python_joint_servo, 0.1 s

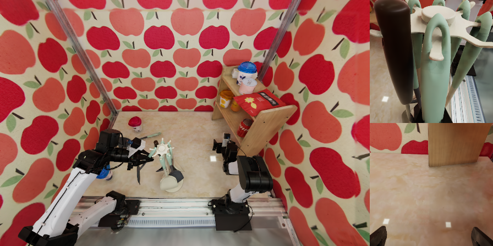R joints -3 91 17 55 -3 -1, 379 -307 99, 95 3 -32, 3 -100 -2, 91. L joints -18 52 63 -55 59 35, 144 101 331, 6 -93 -36, -99 -10 7, 15. Camera -129 -48 903, 64 -1 -77, -1 -100 0
right.servo_j([-0.049, 1.589, 0.296, 0.963, -0.053, -0.011])
right.gripper.move(0.091)
left.servo_j([-0.320, 0.915, 1.095, -0.958, 1.036, 0.612])
left.gripper.move(0.015)

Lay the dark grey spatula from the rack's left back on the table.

left.servo_j([-0.319, 0.898, 1.112, -0.937, 1.144, 0.621])
left.gripper.move(0.000)
